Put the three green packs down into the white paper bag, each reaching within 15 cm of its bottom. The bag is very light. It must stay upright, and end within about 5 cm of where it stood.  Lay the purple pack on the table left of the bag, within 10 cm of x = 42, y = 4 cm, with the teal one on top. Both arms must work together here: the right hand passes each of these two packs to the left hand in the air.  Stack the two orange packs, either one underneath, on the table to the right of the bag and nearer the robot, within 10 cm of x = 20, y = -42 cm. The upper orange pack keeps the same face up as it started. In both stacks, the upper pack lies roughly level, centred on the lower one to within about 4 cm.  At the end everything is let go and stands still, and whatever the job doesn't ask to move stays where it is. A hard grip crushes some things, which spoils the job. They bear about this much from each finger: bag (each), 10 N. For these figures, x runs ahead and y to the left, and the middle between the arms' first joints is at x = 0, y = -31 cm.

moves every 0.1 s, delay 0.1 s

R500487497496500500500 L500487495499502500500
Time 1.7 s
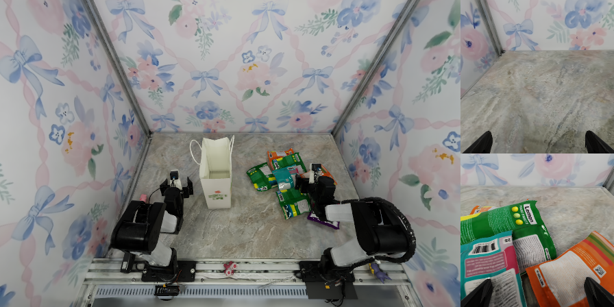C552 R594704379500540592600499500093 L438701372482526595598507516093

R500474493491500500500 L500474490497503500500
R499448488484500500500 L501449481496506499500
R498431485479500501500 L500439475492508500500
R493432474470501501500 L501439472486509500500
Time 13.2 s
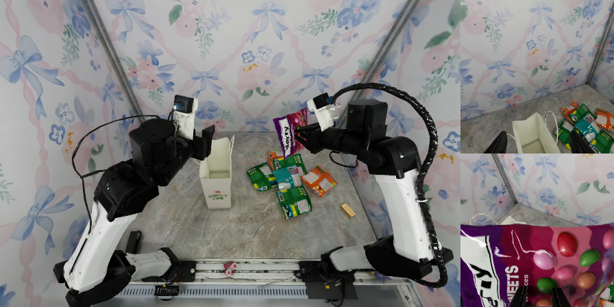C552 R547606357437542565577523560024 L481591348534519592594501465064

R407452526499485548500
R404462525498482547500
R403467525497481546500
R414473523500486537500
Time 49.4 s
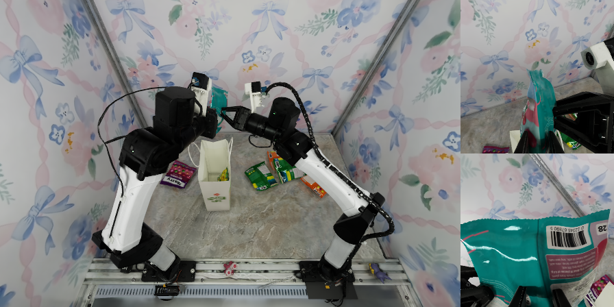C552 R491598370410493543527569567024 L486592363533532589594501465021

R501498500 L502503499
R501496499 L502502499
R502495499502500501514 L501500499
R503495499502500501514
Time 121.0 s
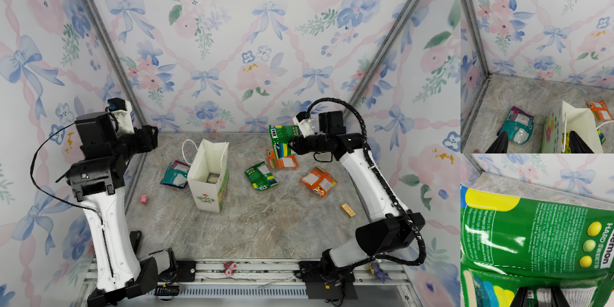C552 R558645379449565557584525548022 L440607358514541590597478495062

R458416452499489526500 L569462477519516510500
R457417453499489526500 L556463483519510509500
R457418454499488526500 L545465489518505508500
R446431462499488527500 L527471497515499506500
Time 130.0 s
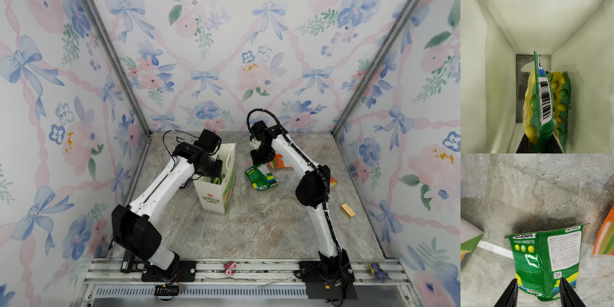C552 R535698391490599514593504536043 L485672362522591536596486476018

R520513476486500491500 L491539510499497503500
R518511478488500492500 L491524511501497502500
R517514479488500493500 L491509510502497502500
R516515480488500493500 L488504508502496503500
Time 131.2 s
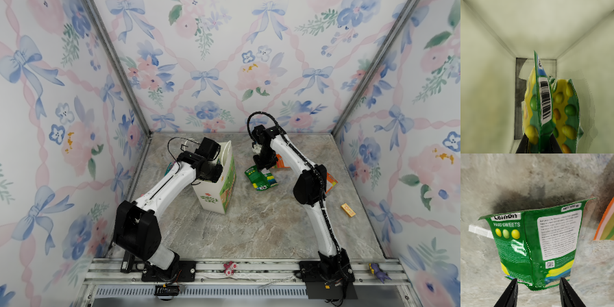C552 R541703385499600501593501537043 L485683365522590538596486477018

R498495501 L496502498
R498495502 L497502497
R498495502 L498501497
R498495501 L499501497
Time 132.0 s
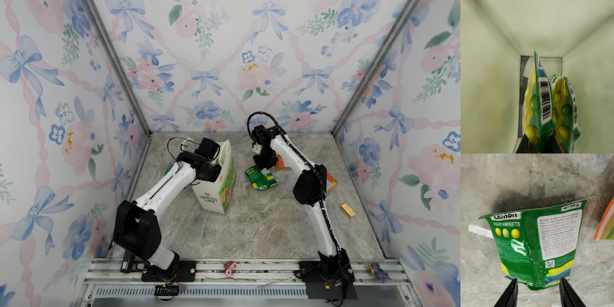C552 R541703385499600500593501537043 L483684365520591537597488478018

R499495502
R499496501
R499496501
R499497501
hold
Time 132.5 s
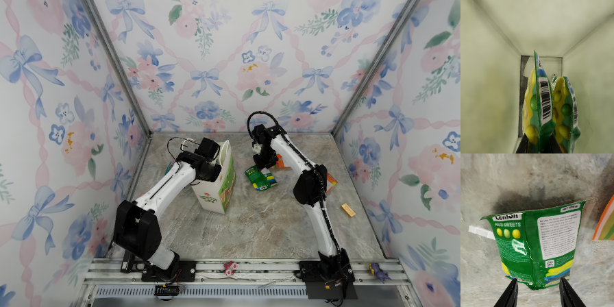C552 R541702385499600501593501537043 L483684365520591537597488478018

hold
hold
R500507495500498501500 L501499500500500500527
R500514490500495501500 L501499500500500500527
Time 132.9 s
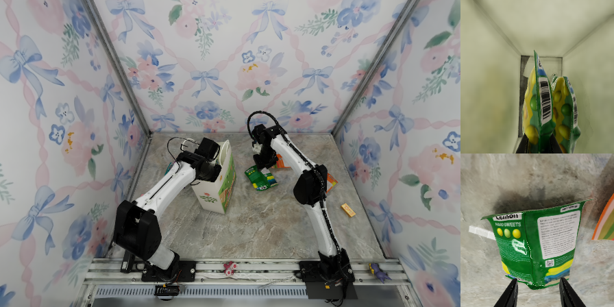C552 R541702385498600502593501537043 L483684365520591537597488478024

R500522490500495501500 L501499500500500500515
R497526498501496502500
R495527503501498502500 L500490500
R495527503 L500480499
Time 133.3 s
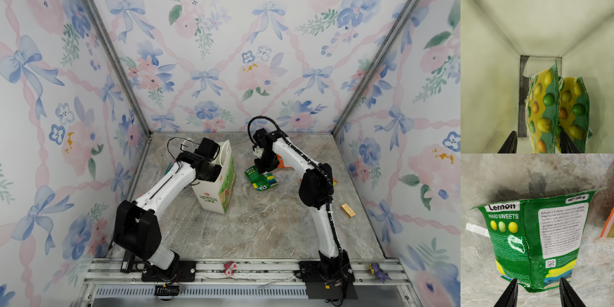C552 R542706383498600502592501540043 L483684364520591537597488478044

R496526501 L500461499
R497528500 L500449497
R497532499 L498443494
R497534499 L496445489497499502500
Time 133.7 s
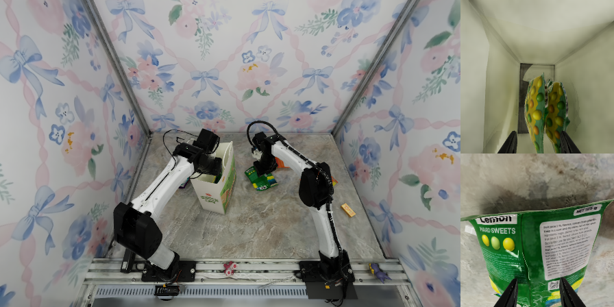C552 R542712384497600503591501541043 L484670367522589540596487477044

R498529498 L493444484502501502500
R498524497 L491442480507503503500
R498515497498499500479 L487436477515504503500
R499509496497499500479 L486425477523506502500
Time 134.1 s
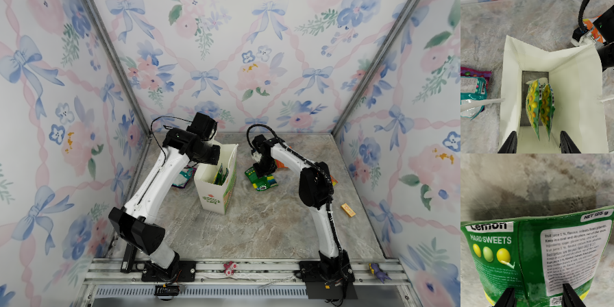C552 R541715384497600504591501541033 L482649366522586547596488475044

R499507495497499499488 L487424478526507502500
R500505494497500499500 L489428482527507501500
R500496495497500499500 L492446488521505502500
R500486495497500499500 L495462493516504502500
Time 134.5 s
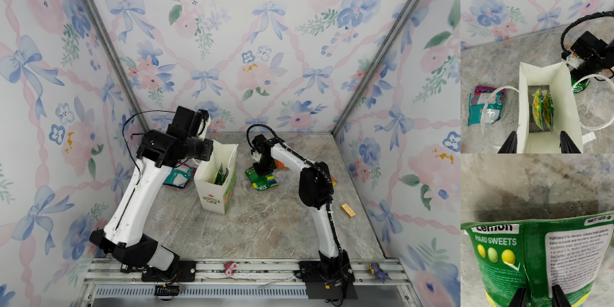C552 R541715384496600505591501541024 L479629360526573563595494468044

R500466495497500499500 L499475498511503502500
R500451495497500499500 L500483499507502501500
R501446493498500499500 L501485499506501500500
R503454488497500499500 L501486499506501499500
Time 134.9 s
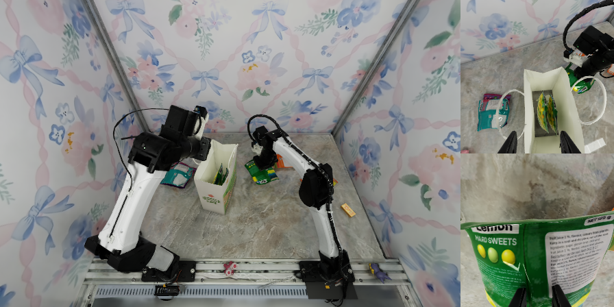C552 R540699387494599510591502541024 L478625359526569568594499466044

R506486483492500497500 L501490499504501499500
R506509483490500495500 L502490499504501499500
R504522486489500495500 L502490499504501499500
R501523492491500496500 L501491499504500499500
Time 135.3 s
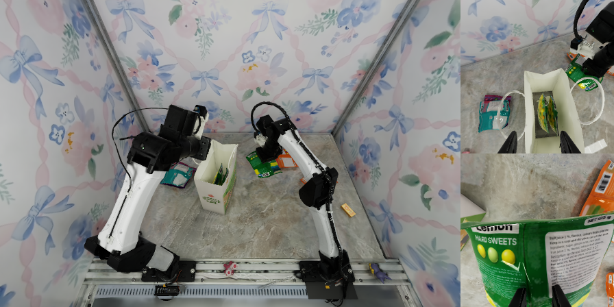C552 R541686385493599512591502541024 L478624359526568568594500465044

R500523495493500497500 L500492499503500499500
R499522497494500497500 L499494500
R499518497495500498500 L500497500
R499513497496500499500
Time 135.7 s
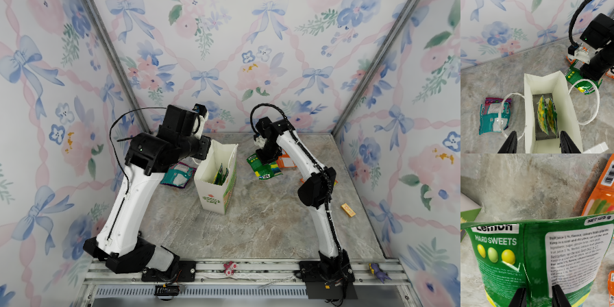C552 R541690384495600508591502541024 L478622359527566570594500465044

R499507498
R498502498
hold
L500502501
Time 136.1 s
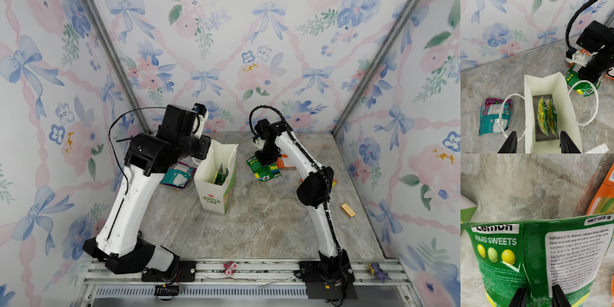C552 R541692384495600506591502541024 L478621359527566571594500465044

L500502500
L500502501
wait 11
R500486498503505503500 L499491494506500498500
R500473495505510507500 L497481489513500495500
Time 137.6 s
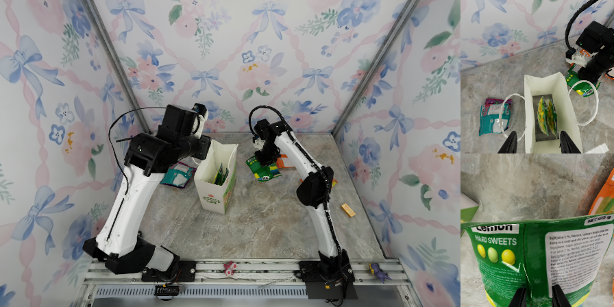C552 R541693383495600505591502541024 L478621359527565571594500465044

R498446491509518515500 L493460478525500491511
R496414490516524523500 L489437471536500486511
R494391489519528530500 L489428471540499485513
R493386487518530534500 L490428477539498485508
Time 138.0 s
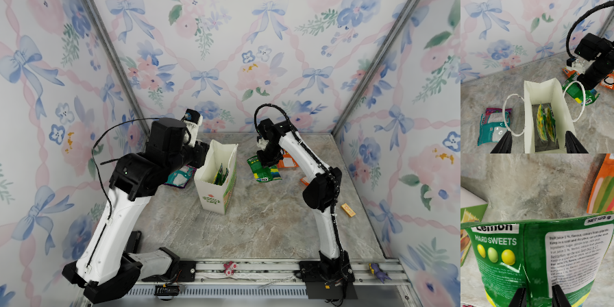C552 R540683378487599508596510526024 L476614351532548581593500463056

R493393487514530536500 L495444488530498488505
R493404486509528537500 L496457496523498491500
R491407485505525538500 L498473502514498494500
R490402485505523540500 L500484503509498497500
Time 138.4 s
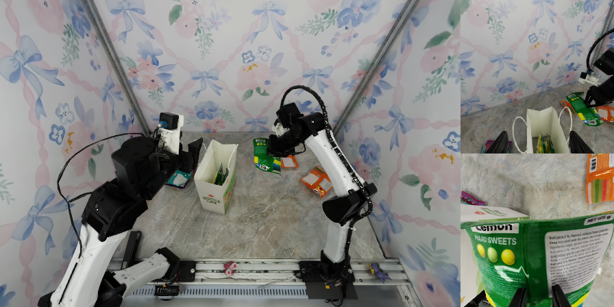C552 R539652372461588528591541497024 L473598344536516592593500463062

R490393483506521543500 L500489501505499498500
R492389477506519545500 L500492500504499499500
R490388474504516548500 L499493500503499499500
R487386476504513550500 L499494499503499499500
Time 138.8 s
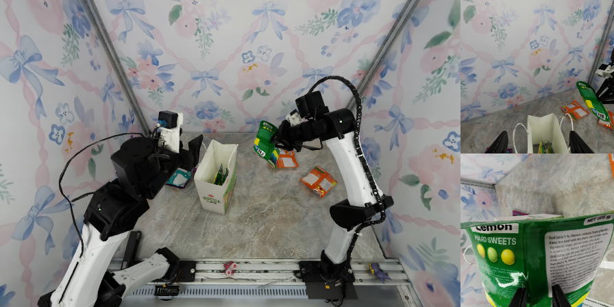C552 R537631368443573538571567479024 L474596344536514592593500464062

R469394483501509551500 L500496500
R454401489497505551500 L500498500
R435422498494501548500
R421436503493497545500
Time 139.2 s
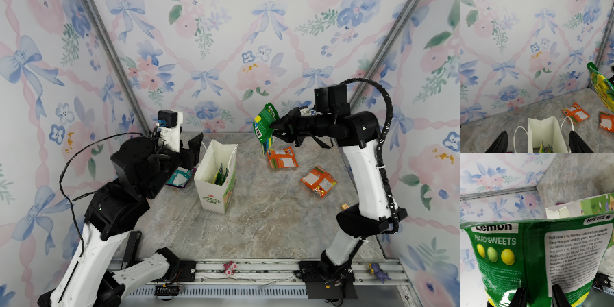C552 R529610363423548542534587464024 L474595345535512593594500465062

R414452511493495543500
R415456516495495543500
R424462518501497535500
R435464516507500527500
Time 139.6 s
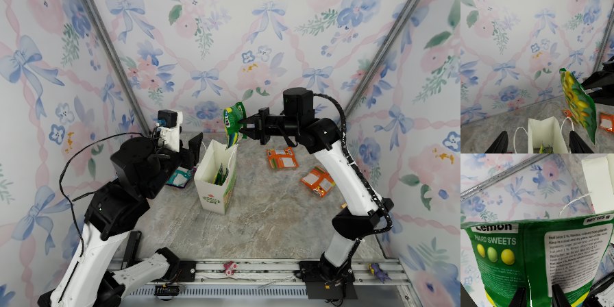C552 R498610365409527531507584446024 L474595345535511593594500465062

R454461512512502520500
R471457508514503517500
R490448505516504516500
R501445503516504515500
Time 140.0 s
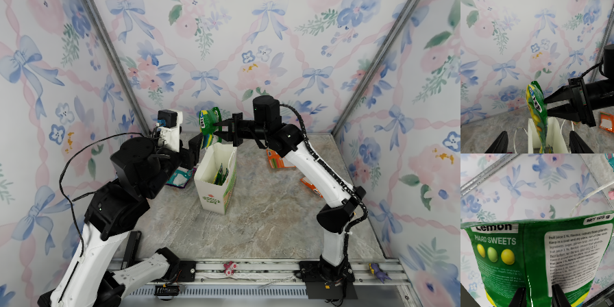C552 R483615368407523530502582443024 L474595345535511593594500465062

R504447501515503513500
R504449500515503512500
R504451499514502512500
R503458500513502511500
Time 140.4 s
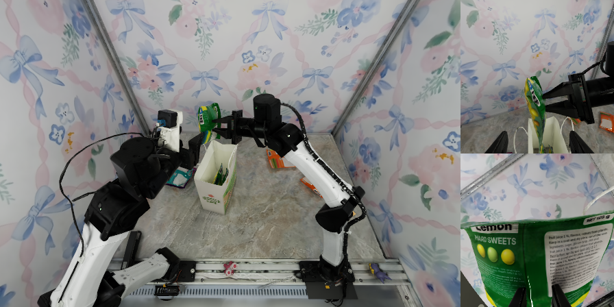C552 R484611368407519532499584446024 L474595345535511593594500465062

R503463499512501510500
R502468499510501508500
R502473498508501507500
R502479497506500505500
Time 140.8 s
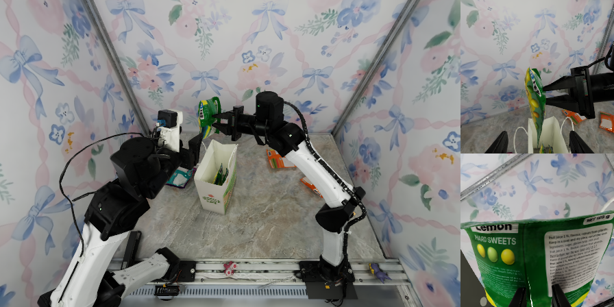C552 R484606369407513534494587451024 L474595345535511593594500465062

R501490499504500503500
R501497499
R502499499
R501501499
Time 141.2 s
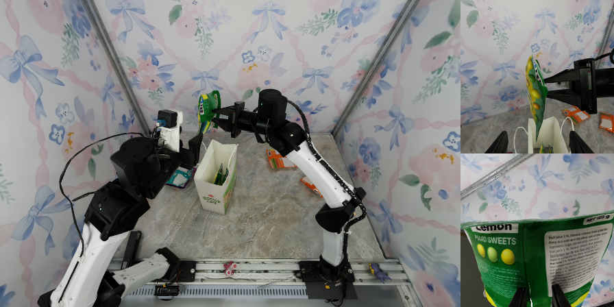C552 R484601369406507534490589455024 L474595345535511593594500465062

R501503499
R501503499
R501503499
R502500498
